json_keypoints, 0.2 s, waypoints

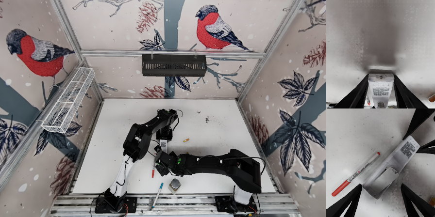R 206 58 36, 45 25 -86, 64 -76 11, 81. L 353 63 16, -11 5 -99, -4 -100 -4, 49. Camera -99 85 884, 64 -2 -76, -1 -100 2
{"right": {"points": [152.0, 27.8, 138.7, 173.1, 96.2, 30.0, 237.9, 19.9, 41.3]}, "left": {"points": [365.8, 56.9, 135.3, 351.7, 28.3, 14.6, 354.5, 96.9, 17.6]}}

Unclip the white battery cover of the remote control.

{"right": {"points": [147.0, 36.8, 146.2, 214.0, 91.3, 50.2, 236.6, -0.8, 61.2]}, "left": {"points": [365.4, 54.9, 130.2, 351.4, 45.8, 10.7, 351.5, 71.6, 11.5]}}
